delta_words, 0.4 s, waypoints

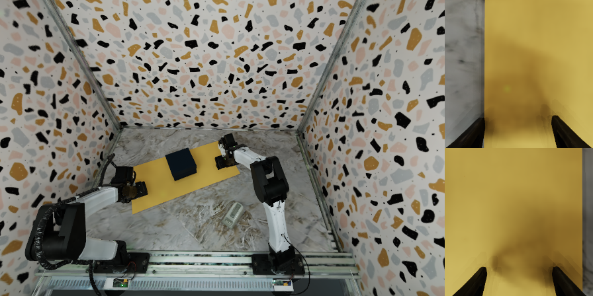R 24 859 596, -25 90 36, 92 11 38, 69. L -392 861 422, -7 90 43, 93 -10 36, 71. Camera 879, 2 77 63, 100 -2 0

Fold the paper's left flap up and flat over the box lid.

R right 9 down 24 near 16 tipnear 5 cw 1 tipright 2 open 1 L right 25 up 68 away 14 tipaway 4 cw 1 tipright 5 close 1
